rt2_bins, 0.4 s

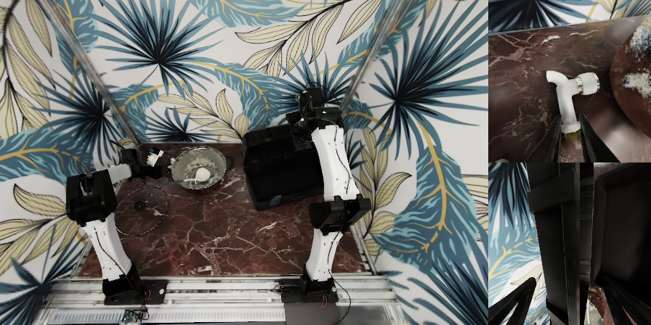R 493 -272 315, 62 0 -78, -76 -22 -61, 92. L 526 334 31, 56 -51 -65, -51 -83 22, 26. Camera -39 -63 796, 62 -2 -78, -1 -100 1

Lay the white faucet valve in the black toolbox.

0 128 128 128 128 128 128 0 128 128 127 127 129 127 255
